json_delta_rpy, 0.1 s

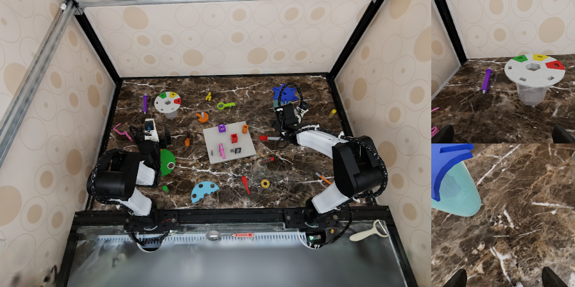R 381 -267 86, 63 -32 -71, -56 -82 -13, 74. L 356 312 120, 98 14 -16, 12 -98 -13, 93. Camera -150 43 923, 47 1 -88, -2 -100 -2

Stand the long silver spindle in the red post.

{"right": {"position": {"x": -1.3, "y": 4.1, "z": -0.7}, "rotation": {"roll": 2.1, "pitch": 1.5, "yaw": -3.0}, "grip": 0.73}}
